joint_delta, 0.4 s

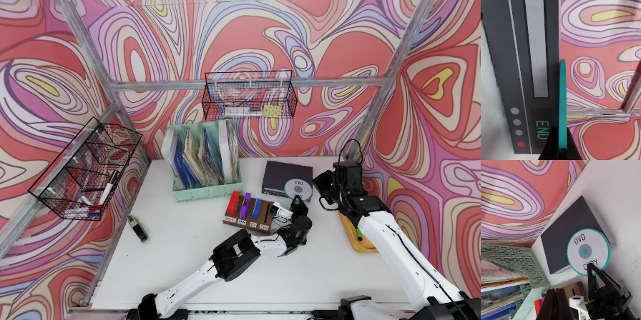R joints 8 72 62 -26 1 60, 383 -253 251, 81 11 -58, -43 -56 -71, 0. L joints -62 163 118 44 -53 -91, 431 -216 69, 99 -14 0, 0 -1 100, 5. Camera -89 3 843, 70 3 -71, 1 -100 -3

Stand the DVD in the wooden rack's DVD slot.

L492444465479491508495
